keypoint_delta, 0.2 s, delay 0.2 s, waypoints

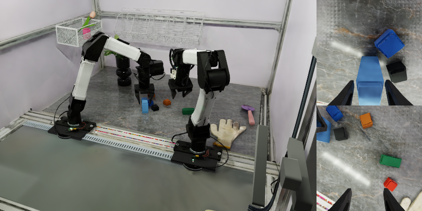R 96 603 1158, -8 94 33, 96 -1 27, 52. L -74 683 1245, 0 100 -1, 99 1 11, 52. Camera 735, 0 49 87, 100 0 0

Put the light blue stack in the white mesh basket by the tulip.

R500500499495500501504499504 L499480500506500500498500500
